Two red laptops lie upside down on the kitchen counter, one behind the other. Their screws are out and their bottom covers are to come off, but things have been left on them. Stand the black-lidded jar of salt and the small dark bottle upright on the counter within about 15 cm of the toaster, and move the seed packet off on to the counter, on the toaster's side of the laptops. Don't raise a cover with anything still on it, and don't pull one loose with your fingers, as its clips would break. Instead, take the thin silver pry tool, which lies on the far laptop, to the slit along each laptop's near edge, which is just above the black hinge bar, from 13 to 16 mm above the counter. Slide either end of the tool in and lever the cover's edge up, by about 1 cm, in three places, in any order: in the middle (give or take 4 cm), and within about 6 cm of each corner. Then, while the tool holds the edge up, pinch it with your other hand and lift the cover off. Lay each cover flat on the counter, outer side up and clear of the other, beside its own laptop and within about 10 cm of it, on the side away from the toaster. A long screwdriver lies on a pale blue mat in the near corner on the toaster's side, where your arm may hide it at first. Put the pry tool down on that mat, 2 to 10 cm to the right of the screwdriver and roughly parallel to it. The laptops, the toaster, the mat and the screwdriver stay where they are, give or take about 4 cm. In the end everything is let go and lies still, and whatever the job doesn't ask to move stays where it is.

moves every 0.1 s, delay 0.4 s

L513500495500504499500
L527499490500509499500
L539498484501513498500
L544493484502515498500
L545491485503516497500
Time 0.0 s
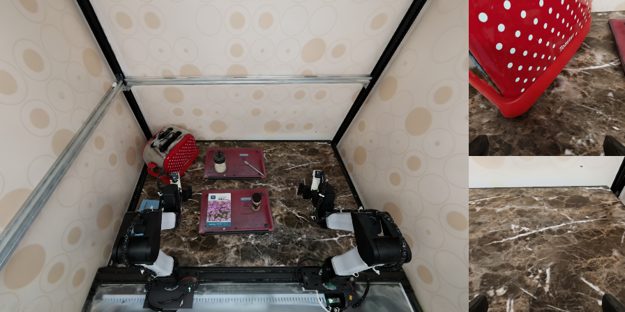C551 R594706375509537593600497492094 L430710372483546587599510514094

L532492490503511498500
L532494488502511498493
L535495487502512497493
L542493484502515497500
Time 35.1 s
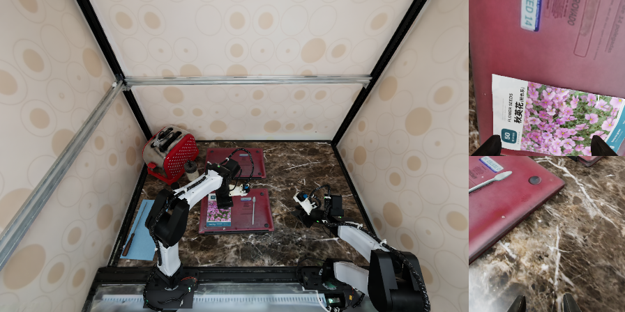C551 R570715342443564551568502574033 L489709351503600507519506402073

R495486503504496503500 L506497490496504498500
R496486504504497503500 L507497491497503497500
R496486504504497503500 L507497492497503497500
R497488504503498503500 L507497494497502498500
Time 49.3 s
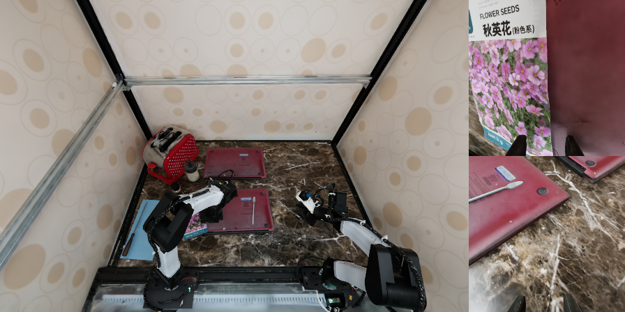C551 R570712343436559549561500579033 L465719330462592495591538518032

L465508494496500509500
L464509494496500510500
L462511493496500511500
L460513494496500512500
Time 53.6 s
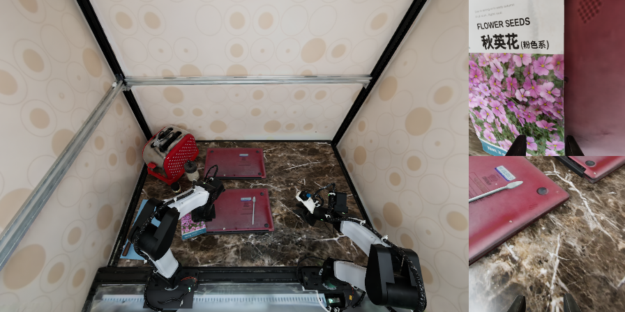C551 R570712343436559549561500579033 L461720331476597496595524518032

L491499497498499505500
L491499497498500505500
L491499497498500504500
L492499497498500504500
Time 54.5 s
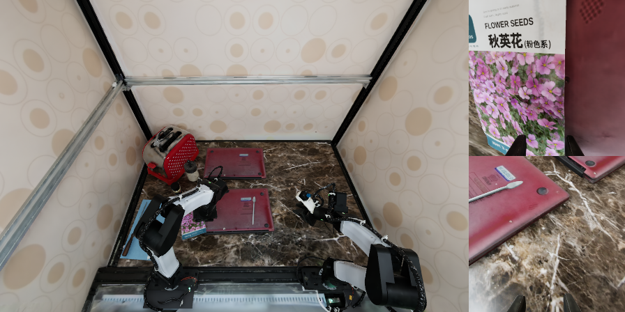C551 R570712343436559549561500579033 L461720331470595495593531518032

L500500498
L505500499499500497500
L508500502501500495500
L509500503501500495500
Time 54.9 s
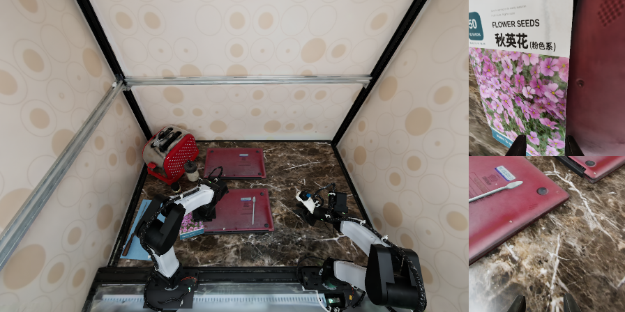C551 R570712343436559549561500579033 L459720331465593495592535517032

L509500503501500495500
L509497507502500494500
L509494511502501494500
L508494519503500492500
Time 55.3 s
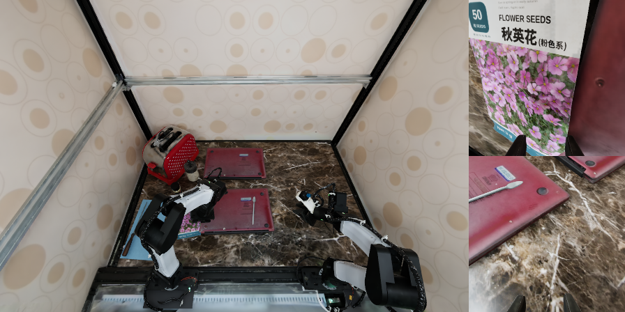C551 R570712343436559549561500579033 L457720330462592492591539517032

L507494524504500491500
L504496520503500493500
L504499518502501494500
L505501517502502494500
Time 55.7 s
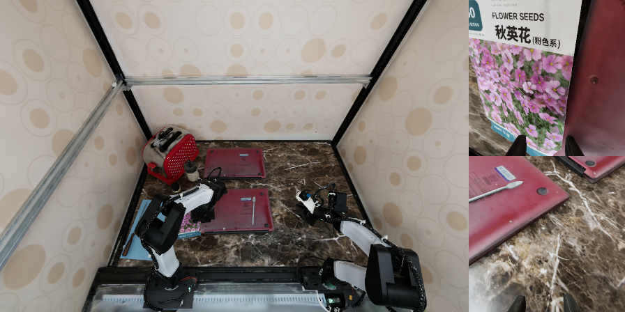C551 R570712343436559549561500579033 L458719330465593491592536516032

L505501518502501494500
L505501518503501494500
L505501515503501495500
L505502514503501496500
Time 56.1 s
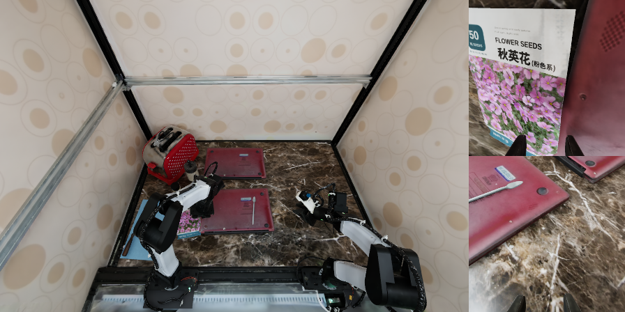C551 R570712343436559549561500579033 L458718335470595492593531517032

L505504515503500496500
L505505515503500496500
L505503514503500496500
L505501512503500496500
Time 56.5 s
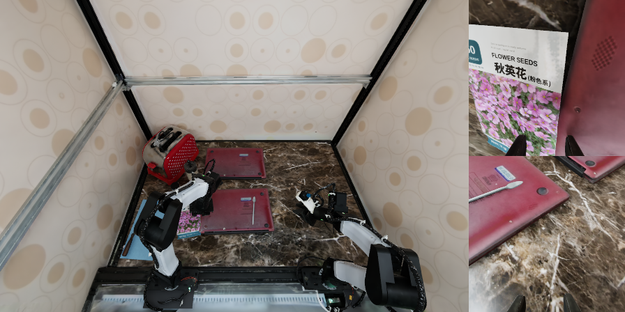C551 R570712343436559549561500579033 L457719337473596493595528517032

L505500511503500497500
L505499510503500497500
L505499510503500498500
L504499509502500498500
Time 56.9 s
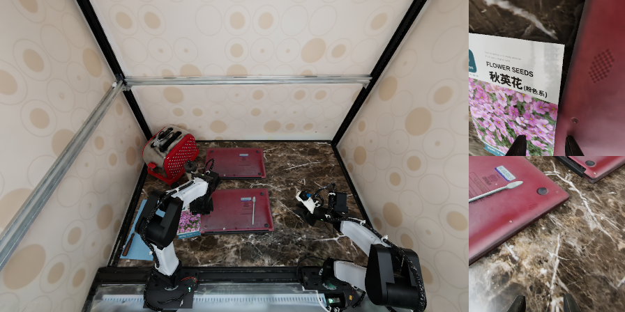C551 R570712343436559549561500579033 L457720339475596493595526517032

L503499508
L502500504
hold
hold
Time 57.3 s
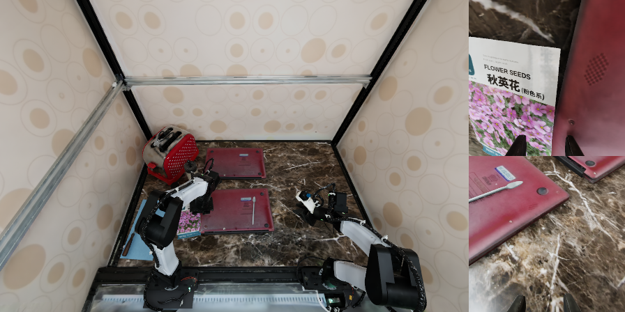C551 R570712343436559549561500579033 L458720340476597494595525518032

hold
hold
L498501499
L495501497501501500500
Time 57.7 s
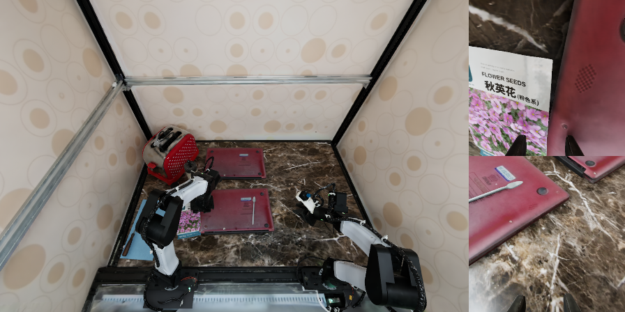C551 R570712343436559549561500579033 L459720341477597495596523518032

L493502496
L490502493
L489502491
L487502490
L484503488499500504500
L482503486498500506500
L479504485498499509500
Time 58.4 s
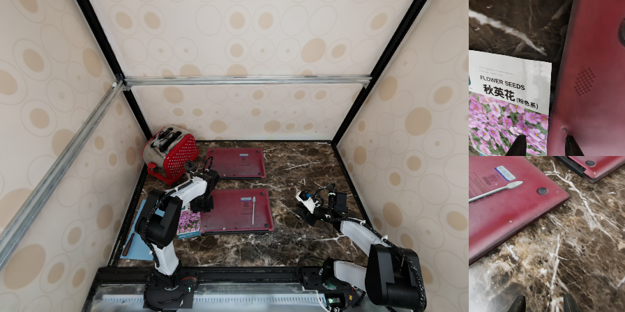C551 R570712343436559549561500579033 L458721342479598496596521517032

L477505483497499510500
L475507482496499512500
L473508481495499514500
L471509479495499515500
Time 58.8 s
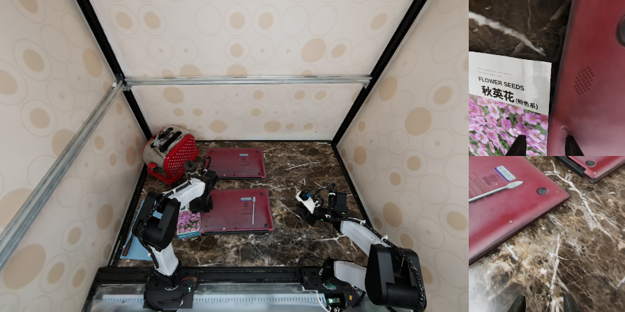C551 R570712343436559549561500579033 L458721342481598498597519517032

L469511478494499517500
L466512476494499517500
L464513475493499518500
L461513473493499518500
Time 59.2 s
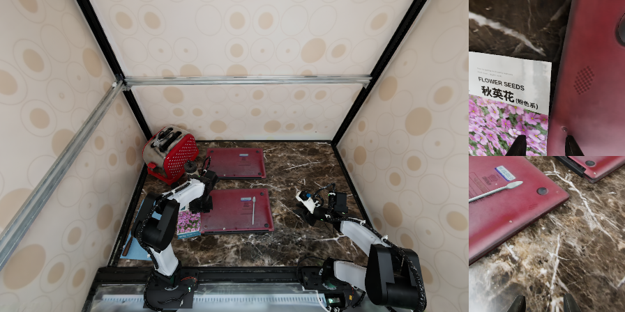C551 R570712343436559549561500579033 L458721342482598499597518518032

L459513472492499518500
L458513471492499518500
L455513469491499519500
L453513468490499519500
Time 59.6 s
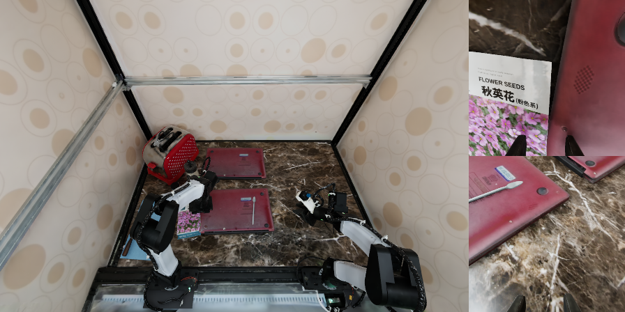C551 R570712343436559549561500579033 L458721342482598501597517518032

L452513467489499519500
L452513467488498520500
L453513467487498520500
L453513467487498521500
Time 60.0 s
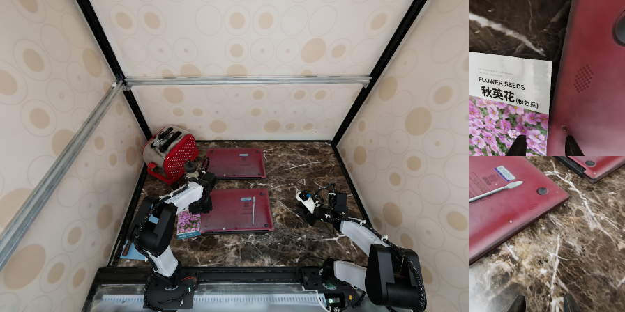C551 R570712343436559549561500579033 L458721341483599505597515518032

L454513467487498521500
L454513467487498521500
L454513466487498521500
L454513467487498521500
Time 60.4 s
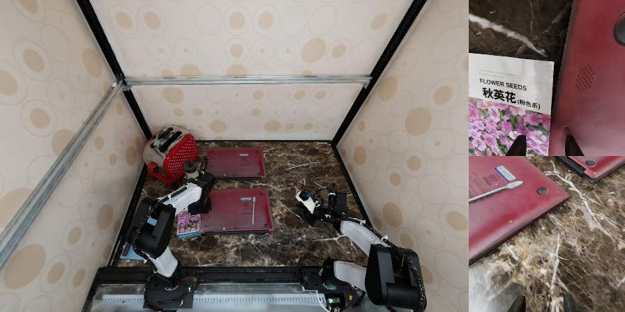C551 R570712343436559549561500579033 L458721342485599506597514518032

L454513467487498521500
L454513466487498521500
L454513466487498521500
L454513467487498521500
L454513467487498521500
L454513466487498521500
L500500500500500500500
hold
L498501499
L497501499
L497501499
L498501499
L497501499
L497501499
L498501499
L499495499
L499490499
L500485500
L500482503500502500500
L498485511500508498490
L495489517500515497490
L494494523499521495487
L496498526498525494492
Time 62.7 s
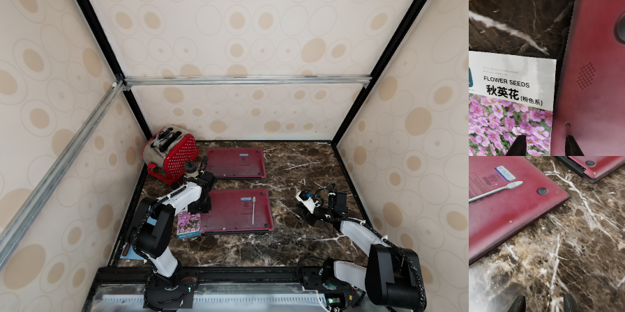C551 R570712343436559549561500579033 L458720341484599505597515518032

L499500527498526493489
L501500525499525492493
L504498523500522492500
L506497516501517494500
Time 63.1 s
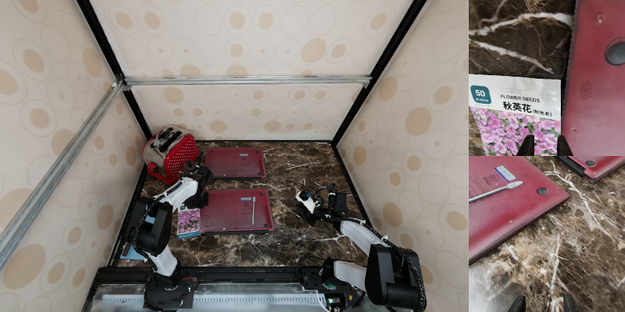C551 R570712343436559549561500579033 L454717347487599506599513507017

L507497514501514495492
L506497512501512495492
L505497513501511495500
L503497512501510495500
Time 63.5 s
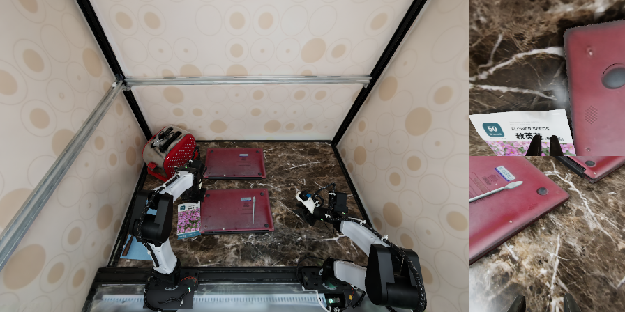C551 R570712343436559549561500579033 L452718354492600504599508487007

L504497512501510495500
L505498511501510495500
L505498509501508495500
L506497506500506496500
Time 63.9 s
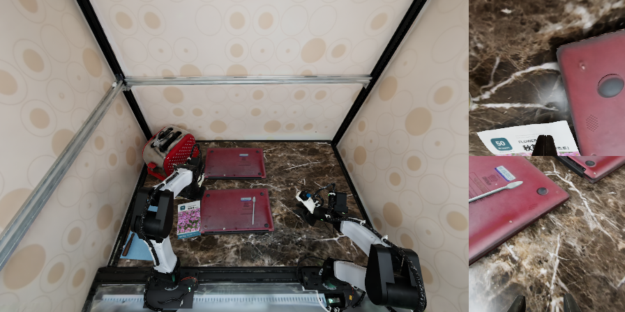C551 R570712343436559549561500579033 L451718357495600504597506477000

L507496505501504497500
L507496504501503497500
L507497502501502497500
L507497502501502497500
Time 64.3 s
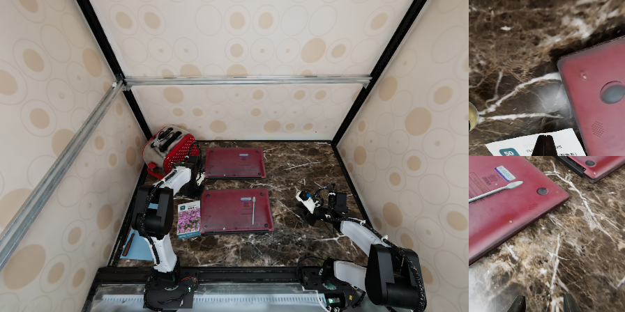C551 R570712343436559549561500579033 L451719360498600504595504470000

L507497502501501497500
L506497502
L505497502
L503497501
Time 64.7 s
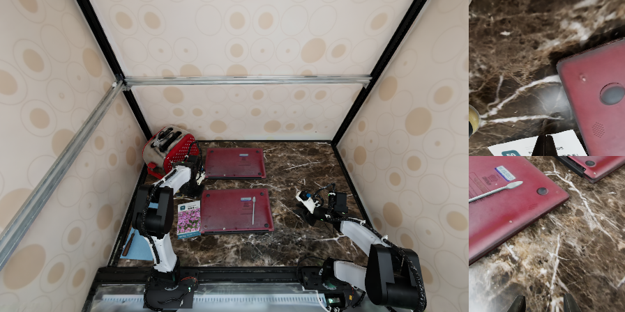C551 R570712343436559549561500579033 L451718360498600504595503468000

L501498501
hold
hold
hold
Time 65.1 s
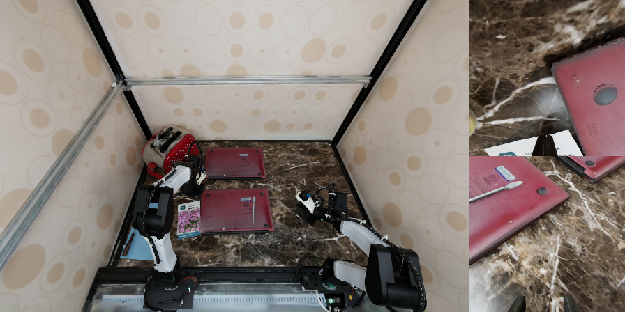C551 R570712343436559549561500579033 L452718361500600504595501468000

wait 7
L501505500
L501511500502500499500
L501518500503500499500
L501523497503500499500
L500519492503500499500
L499514489504499498500
L498507487505499498500
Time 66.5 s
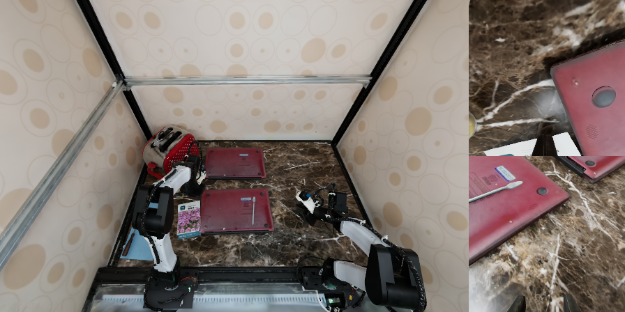C551 R570712343436559549561500579033 L452718361501600505595501468000

L498501486505498498500
L498500486505498498500
L498502485505498498500
L497504483504497498500
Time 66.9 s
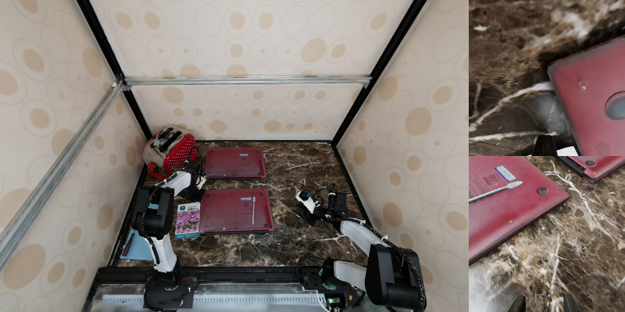C551 R570712343436559549561500579033 L452725358501600507595501468000

L496504482504496498500
L496503484504496498500
L496503484504496498500
L495503484504496498500
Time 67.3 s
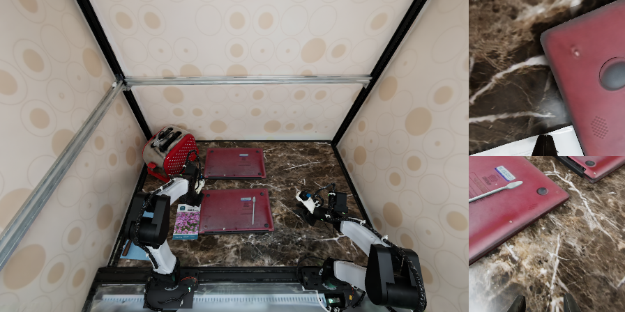C551 R570712343436559549561500579033 L451724353503599512595502468000

L495504483504496498500
L496498486505495497500
L498492490507494497500
L501482497509493496500
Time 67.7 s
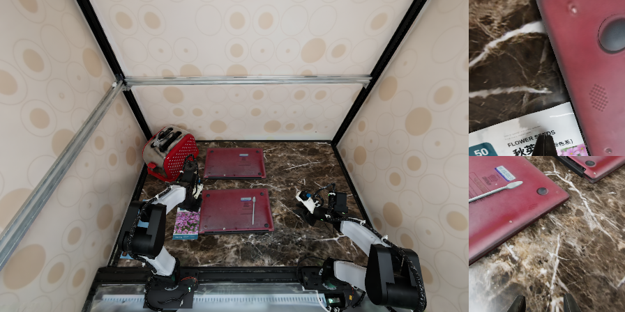C551 R570712343436559549561500579033 L450724348503599516595502469000

L502476500510492496500
L502484500507494496500
L501495496502495498500
L500505493498497499500
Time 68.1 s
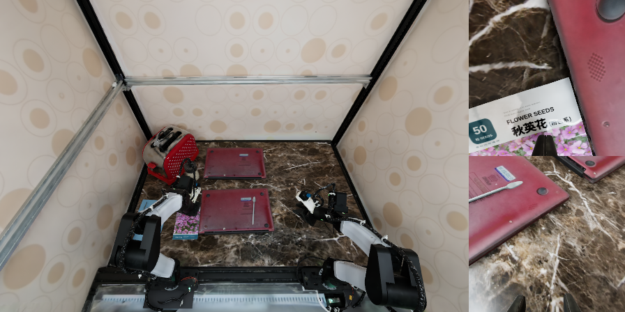C551 R570712343436559549561500579033 L449722344505597522596502472000

L500508493497498499500
L499508493497498499500
L500508493497498499500
L500507494
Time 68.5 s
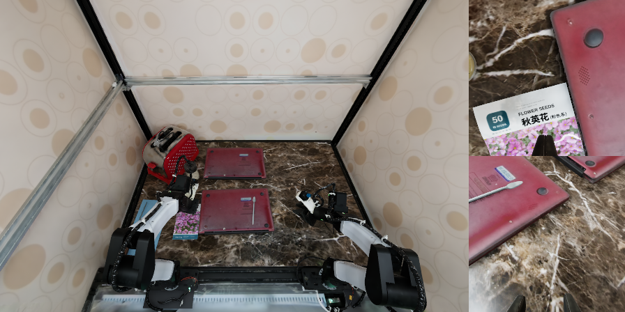C551 R570712343436559549561500579033 L449715346506594532597502477000

L500505496
L500503498
L500502499
hold
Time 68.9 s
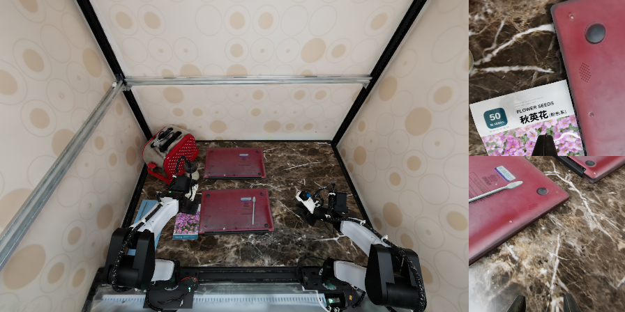C551 R570712343436559549561500579033 L449716345506595531598501478000

hold
hold
L504503511499495495500
L507506521497491490500
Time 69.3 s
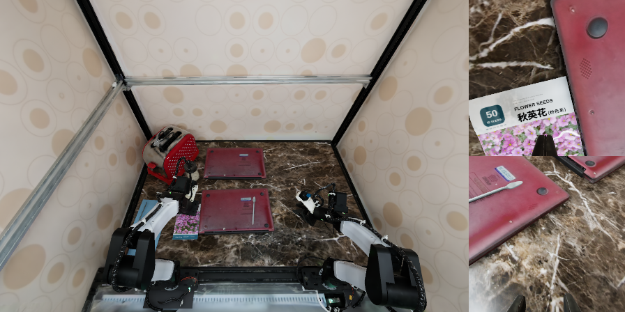C551 R570712343436559549561500579033 L449716344506595530598500479000

L510506532496487486500
L510499542499484484500
L510497539502486486500
L508500530503489489500
L506505519502493493500
L503508514503496495500
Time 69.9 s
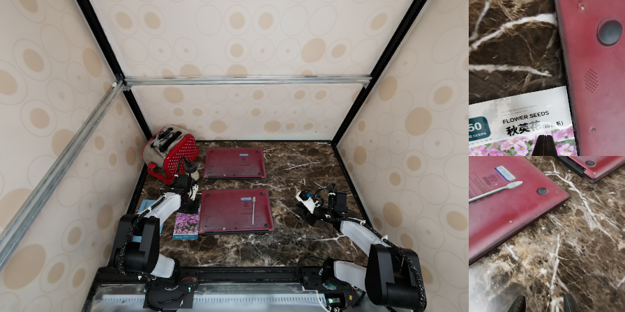C551 R570712343436559549561500579033 L451721347512597523599491487000

L500506510504498497500
L497506505504499498500
L494505497
L492503492
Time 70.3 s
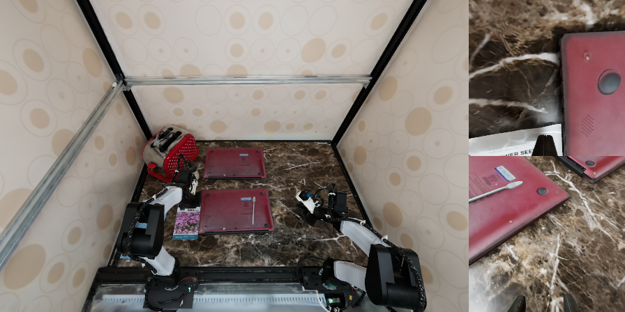C551 R570712343436559549561500579033 L453724353518596523598482498000

L490502487
L488502482
L487502479498500503500
L486502477498500503500
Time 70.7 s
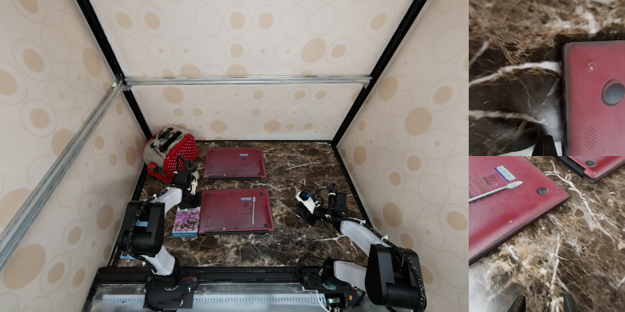C551 R570712343436559549561500579033 L453725354521594526598478499000

L486502477497501503500
L486502477497501503500
L486503477497501503500
L487503475497501503500
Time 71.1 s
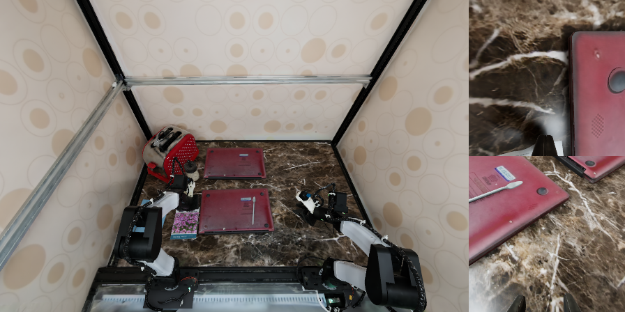C551 R570712343436559549561500579033 L452725352523593529597476499000

L491494480499502506500
L494485485501502508500
L498476492504503511500
L500468499507503513500
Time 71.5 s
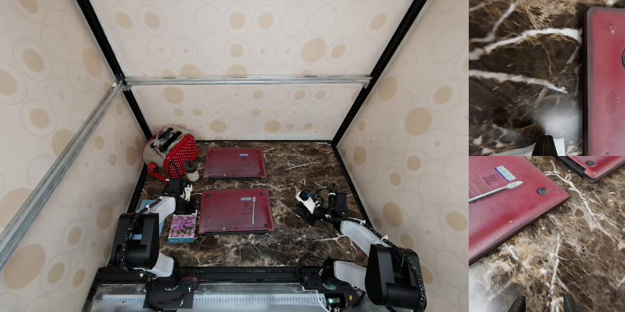C551 R570712343436559549561500579033 L449725347523593530597476499000

L499476501506502510500
L496483503504500507500
L493490505502498505500
L495491506502498504500
